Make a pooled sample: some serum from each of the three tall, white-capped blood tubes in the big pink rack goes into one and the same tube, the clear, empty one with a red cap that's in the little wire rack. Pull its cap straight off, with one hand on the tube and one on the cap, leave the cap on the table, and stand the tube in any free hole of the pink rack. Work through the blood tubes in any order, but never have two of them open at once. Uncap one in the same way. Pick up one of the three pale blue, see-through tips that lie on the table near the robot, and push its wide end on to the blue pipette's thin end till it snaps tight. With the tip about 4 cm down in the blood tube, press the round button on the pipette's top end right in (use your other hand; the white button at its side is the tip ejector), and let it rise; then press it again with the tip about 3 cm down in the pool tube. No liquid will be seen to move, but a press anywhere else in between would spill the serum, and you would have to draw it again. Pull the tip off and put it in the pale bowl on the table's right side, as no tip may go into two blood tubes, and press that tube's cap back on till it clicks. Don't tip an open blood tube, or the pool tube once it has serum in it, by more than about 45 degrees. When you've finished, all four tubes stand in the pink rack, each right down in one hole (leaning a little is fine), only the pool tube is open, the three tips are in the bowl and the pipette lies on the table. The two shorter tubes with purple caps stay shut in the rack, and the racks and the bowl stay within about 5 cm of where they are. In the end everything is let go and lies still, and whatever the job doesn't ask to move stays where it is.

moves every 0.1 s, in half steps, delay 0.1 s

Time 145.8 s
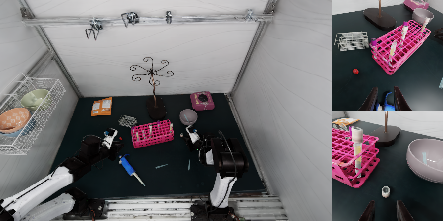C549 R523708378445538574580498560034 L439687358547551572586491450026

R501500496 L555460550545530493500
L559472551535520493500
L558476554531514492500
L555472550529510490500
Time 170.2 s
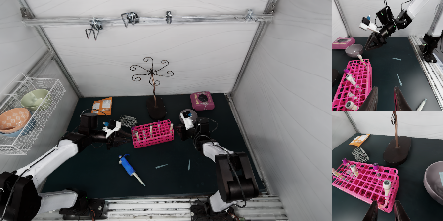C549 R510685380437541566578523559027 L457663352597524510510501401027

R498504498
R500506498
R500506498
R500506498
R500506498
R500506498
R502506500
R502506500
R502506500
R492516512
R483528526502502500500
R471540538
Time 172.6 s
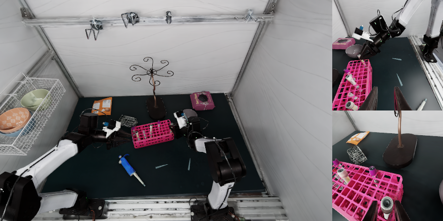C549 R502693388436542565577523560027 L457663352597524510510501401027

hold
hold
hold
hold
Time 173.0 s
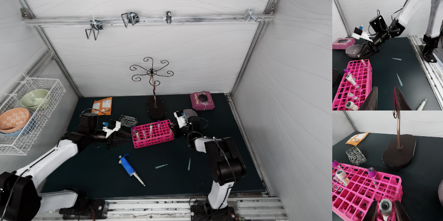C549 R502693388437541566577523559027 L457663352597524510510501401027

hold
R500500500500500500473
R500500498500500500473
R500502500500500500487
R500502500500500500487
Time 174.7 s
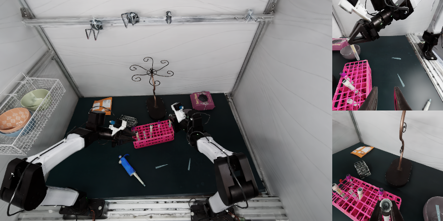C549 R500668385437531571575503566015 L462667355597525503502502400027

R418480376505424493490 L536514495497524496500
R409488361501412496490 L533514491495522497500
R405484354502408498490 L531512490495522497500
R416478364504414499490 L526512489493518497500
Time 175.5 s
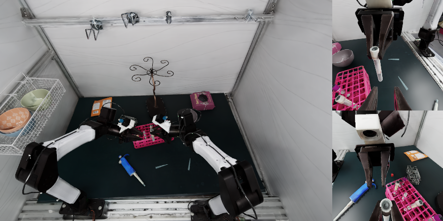C549 R479662353406531518518496598015 L470669357596525491490505401027

R493506463494480499490 L538498484491508498500
R499504476494488499490 L549494480491508498500
R500502480496490501490 L556492483491506498500
R500498482496492501490 L550496486492504500500
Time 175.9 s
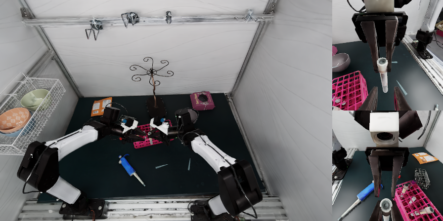C549 R477662350405531510510497599015 L475668355596524487486504401027

R499498484496492501490 L543498489494502499500
R500498488498494500490 L527504494494500501500
R500498492 L518508498494500501500
R501502494 L512510498494502501500
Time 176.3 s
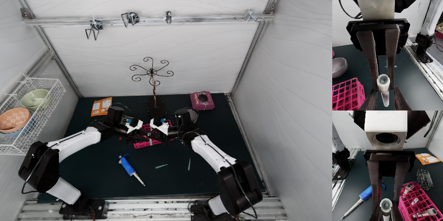C549 R477662348405531507507498600015 L480666354596523487485504401027

R501502496 L509512496494502501500
L509514496493502504500
L509514494493502504500
L507514496495502503500
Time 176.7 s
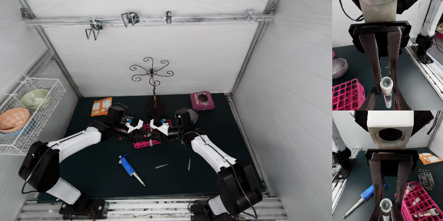C549 R477662348405531506506498600015 L480666354596523487486504401027

L504510497
L500504500
hold
hold
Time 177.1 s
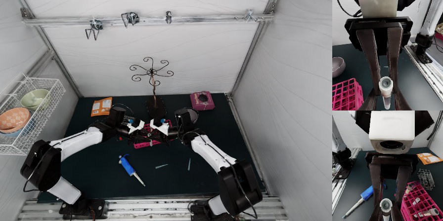C549 R477662348405531506506498600015 L481668354596524486485502401027

L500500498498500500473
L500500500498500500473
L500498498500500500489
L500498500500500500490
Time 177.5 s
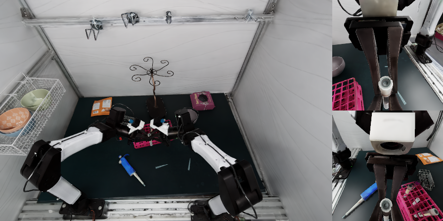C549 R477662348405531506506498600015 L481668354596524486485501401011

L500498500500500500490
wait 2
R497460496513500504490 L500506500498498502490
R493420493525498505490 L498516502497498505490
R489374486540496508490 L496526503493496507490
R484330479556492513490 L493538505490492512490
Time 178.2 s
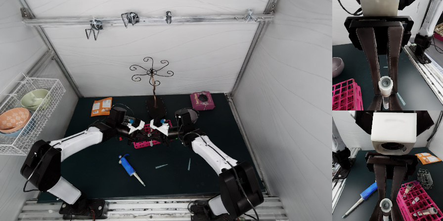C549 R477661347406532508507497600015 L482667353596523484483501401011

R477292468569490521490 L491556508487488519490
R473258455579484529490 L488578511483484526490
R479310457564486526490 L489570506484488522490
R495410483533494512490 L490544500490492512490
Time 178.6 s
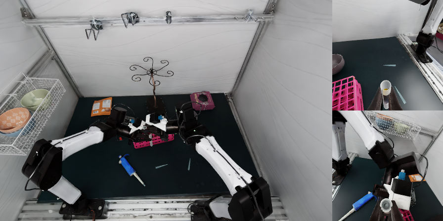C549 R475640343404524512505473596015 L482669354596526486486499401011

R501540524491502496490 L493520495496498503490
R503608546465504487490 L495510493500500498490
R508646551450506484490 L499498494503502495490
R512656551444508483490 L498492492504504491490
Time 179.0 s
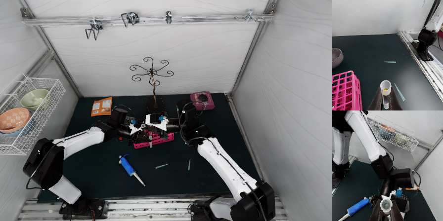C549 R475635341403520510503466594015 L481673354595529487488496401011

R513630536451508487490 L498488492506506491490
R511602526458506492490 L498488490506506489490
R507570517469504496490 L498490490506506491490
R505550515477502498490 L498490490506506491490
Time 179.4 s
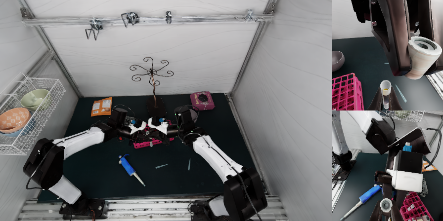C549 R476653345405530508504488599015 L482672355595527487487498401011

R503530514486502501490 L496492489503506493490
R503518514490502502490 L496494489503504493490
R503512514492502502490 L496496489501504494490
R503510514494502501490 L496496489501504496490
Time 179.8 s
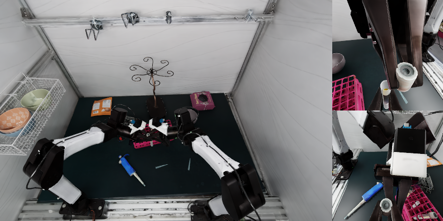C549 R476658346405531506505495600015 L482671355596526487487500401011

R503512514494502499490 L494498489
R503512514494502499490 L494498489
R502512512 L496498489
R501504506 L496496491
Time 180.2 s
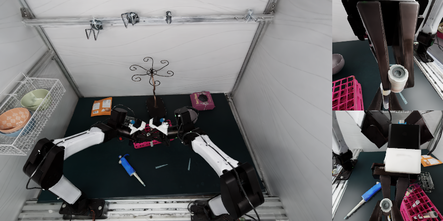C549 R477659346405531506505497600015 L482671354596525486486500401011

L499492496
R500494500 L500492498
R500494500 L500496500
R500496502
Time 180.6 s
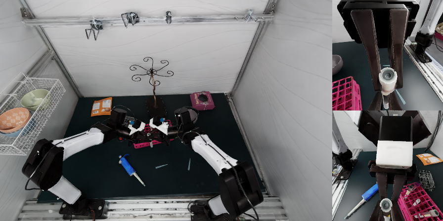C549 R477660347405531506506499600015 L482670353596524485485500401011

R500496502
R500496502
R498496500
R498496500
R498496500
R498496500
R508480509502508500490
R515462515502516500490
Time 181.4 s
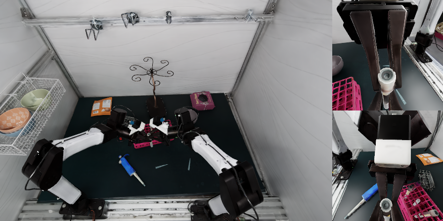C549 R477660347405531506506499600015 L482670353596524485484501401011

R555464518502540500490
R593472516504562501490
R615504532502574500490 L502498508502496500490
R613534555500576498490 L503496516502492500490
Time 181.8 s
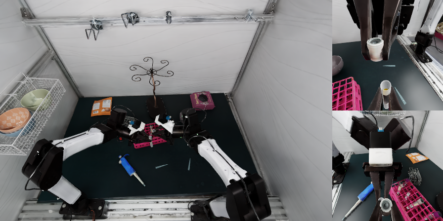C549 R485655349407529523523497597015 L482670353596524485484501401011

R602570590497572496490 L511496535502476500490
R600594604493570495490 L519498553500458500490
R598598611497566495490 L530498578498436500490
R596594613499564494490 L539492594498422498490
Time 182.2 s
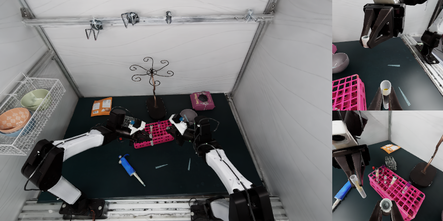C549 R499664361421532552555499584015 L482672357597524495494501400011

R588592603503556495490 L544486607499412496490
R582592592507548496490 L540484618499404494490
R567604572509536496490 L537486623499402494490
R556614556510526498490 L535498624497400495490
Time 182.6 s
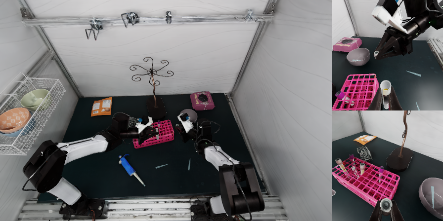C549 R511682377437537569574500567015 L489672367592526528529502404011

R545620540510516498490 L533498616499410494490
R539618531510512498490 L532484608502418491490
R529596523512508498490 L516488591504438489490
R522574516512504498490 L507500574504452489490
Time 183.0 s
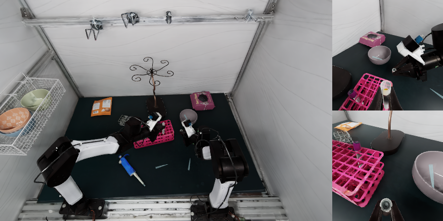C549 R517705383443540572579502561015 L496674378576528558560501420011

R512548510514502497490 L496518554503468493490
R507536505512502498490 L498526541503478495490
R502518502510500498490 L500510533503484493490
R502504500508500498490 L501498524505488493490
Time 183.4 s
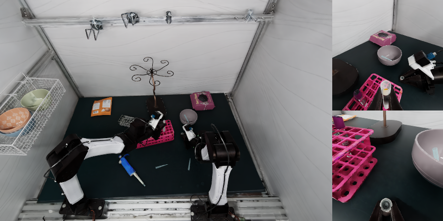C549 R519715385444539573580501560015 L496678383569528567570501428011

R503506495 L500494520503490493490
R503506495 L500494518503490493490
R503508493 L500496518501492496490
R505508493 L499496516501492496490
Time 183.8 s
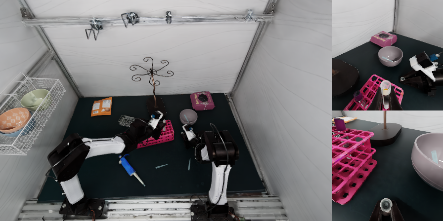C549 R519715385444537574580500560015 L496679384568527568570501429011

R505510493 L501498514501492496490
R503510493 L502494512501494496490
R503508493 L502492510
R501506496 L503490505
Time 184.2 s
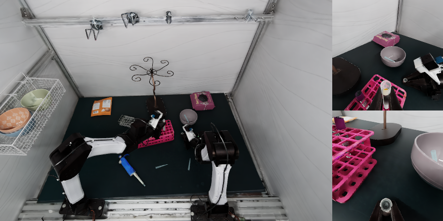C549 R519715385444537575580499560015 L496679386566526571573500432011

R501506496 L502492502
R502506498
R502506498
R502506498
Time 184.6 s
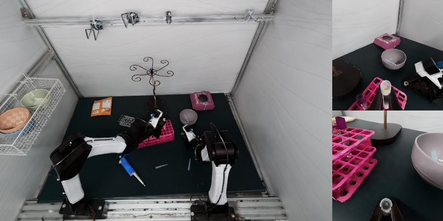C549 R519715385444536575580498560015 L496678387566524571574500432011

R502506498 L500504498
R502506498 L500504498
R502504498 L500504498
R502504498
R502504498
R502504498
R502504498498502498520 L500506498
R502504498498502498520 L500510500
R500504498498500498517 L500512500
R497504496 L500514500
R497508495496498499500 L500520500
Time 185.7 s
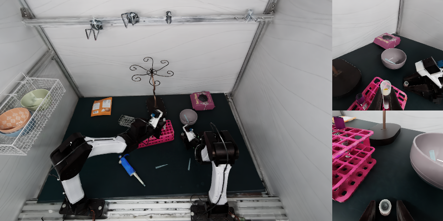C549 R520715385445536575580498560033 L496678387566525571574500432011

R496512493494498499500 L500524500
R502494487492498500500 L500534500
R506476480490498500500 L498544498
R511444471492498500500 L497560496498500502490
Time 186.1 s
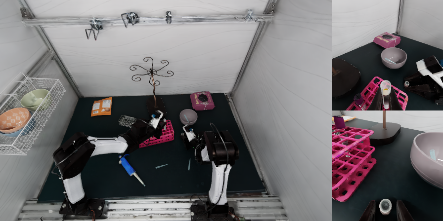C549 R520715384445538575580499560033 L497681387566524571574500432011

R513412471 L497570496497500505490
R504380477507498503500 L495580495493500507490
R496366480513496504500 L493594493490500512490
R493390483511496502500 L489604488485502515490
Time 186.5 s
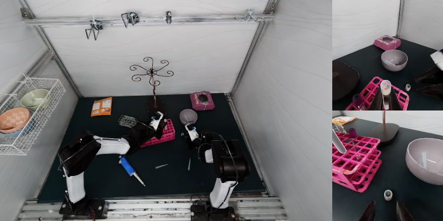C549 R522704379447542574581500558033 L498682388566518573574500433011

R491416485509496502500 L489612486482502520490
R493452493505496503500 L487612484480502522490
R492466500505496503500 L486610482478502523490
R493468505509496502500 L486596482480502520490
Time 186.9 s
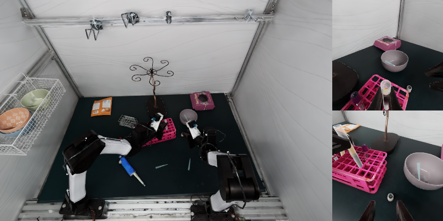C549 R522695376447541574581500558033 L498687389566518573574499433011

R492462510513496504500 L489550486488502513490
R493456514515496503500 L492526489493502507490
R493454514517496503500 L492522489495502507490
R493456514517496503500 L494522491495502505490
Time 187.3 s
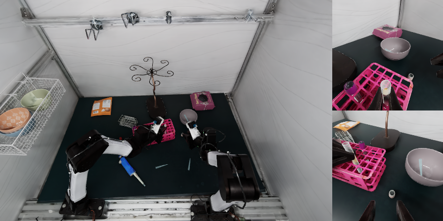C549 R522696375447543573581501558033 L497694388565525571574500433011

R495460513515496503500 L496516493497502505490
R496468513511498502500 L499506496
R498478511506498501500
R499488506
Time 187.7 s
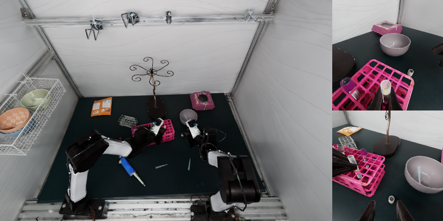C549 R522692376445539574580499560033 L496697387565528571574500432011

hold
R500504500
R500506498
R502506500
R502504500
R502504500
R500504498
R500504498
R500504500
R502504500
R500504500 L500498500500500500516
R500504498 L500498500500500500516
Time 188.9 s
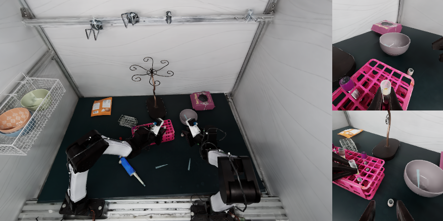C549 R521690377445537575580498560033 L496697386565528570573500432012

L500498500500500500513
hold
hold
hold
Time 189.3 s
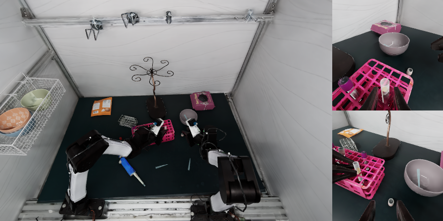C549 R521691377445538574580498560033 L497697386566528570573501431025

L498502500
L496504501498498500500
L496486499
L493468497
L471458475498496500500
L449448457498494498500
L430454445489486498535
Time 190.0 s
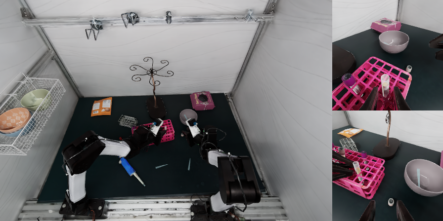C549 R521691377445538574580499560033 L495696385565531569573501431025

L426462447481478498535
L431482449465464497518
L434502446453452497500
L432518444441442500500
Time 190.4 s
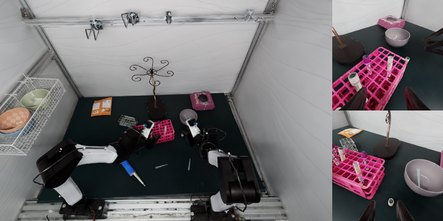C549 R521691377445538574580499560033 L483689374558538572579495439060

L423528442435436503500
L418530445433432503500
L418518447435430503500
L420510447437430500500
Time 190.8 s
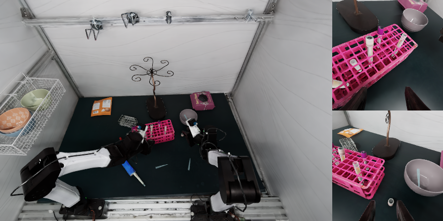C549 R521691377445538574580498560033 L473693363538561569592482465060

L419508443437430500500
L418508439437430502500
L420508436436432505500
L423508432436432505500
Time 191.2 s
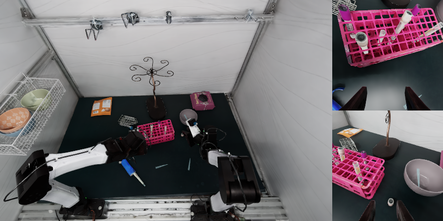C549 R521691377445538574580498560033 L463694355518581556597477501060

L425510429433434503500
L423516430433434503500
L421518432432434506500
L430516436436440507500
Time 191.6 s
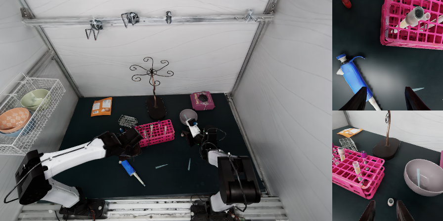C549 R521691377445538574580498560033 L454694345505594534592482536060

L439512441440444506500
L451508451452454506500
L462504461462464504500
L476500472474476503500
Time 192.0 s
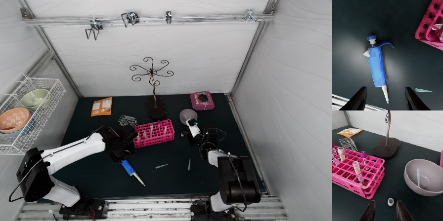C549 R521691377445538574580498560033 L446696339499599511581494558060

L487498484484484503500
L494498489491490504500
L495496495493492505500
L493496497495494505500
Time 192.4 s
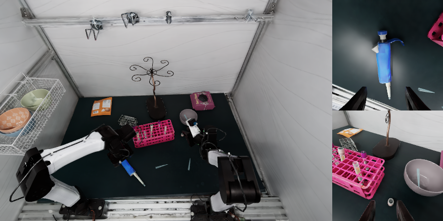C549 R521691377445538574580498560033 L444696336499600502576499565060

L493496497495494505500
L495498497496496503500
L496498499
hold
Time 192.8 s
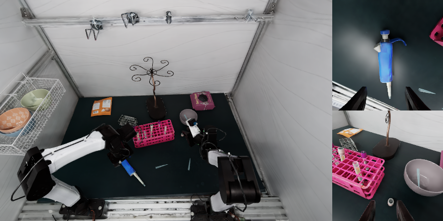C549 R521691377445538574580498560033 L444696335498600501575501566060

hold
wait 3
L505520505502500498500
L510542510505500497500
L508572511
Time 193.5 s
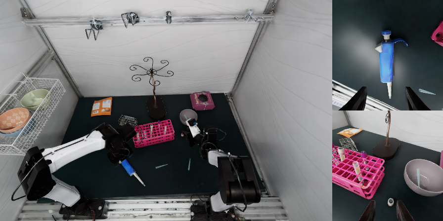C549 R521691377445538574580498560033 L444696335497600500574502567060

L503594505502500500500
L503592505
L506582509
L508562511505500495500
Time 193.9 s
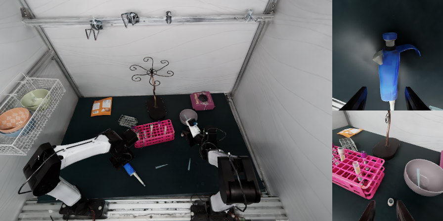C549 R521691377445538574580498560033 L443709334495600498574505567060

L506550509505500497500
L506532509
L503522505
L500512502
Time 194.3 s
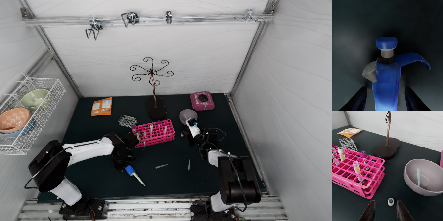C549 R521691377445538574580498560033 L443716335496600499574504567060

L498512500
L495512497
L495512497
L495508497
